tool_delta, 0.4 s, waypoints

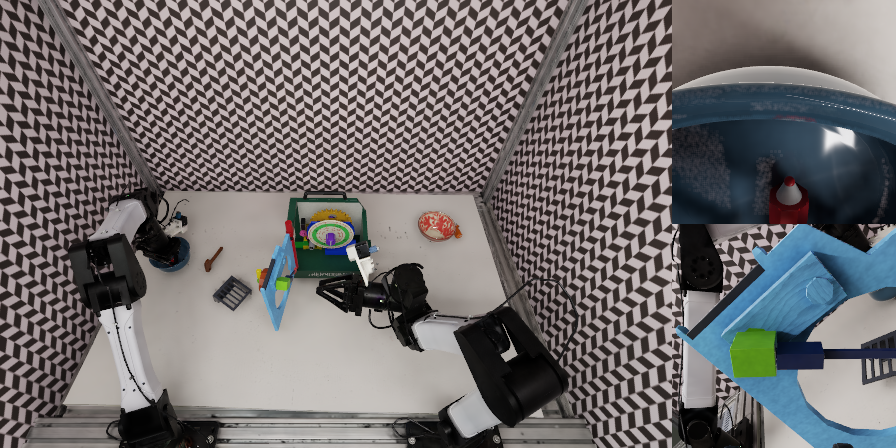R -26 665 368, -99 0 16, 11 67 74, 35. L -490 845 556, -1 100 -1, 96 0 -29, 29. Camera 870, 0 77 64, 100 0 0

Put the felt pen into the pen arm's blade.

R499501501500500499501 L500500500500500500496
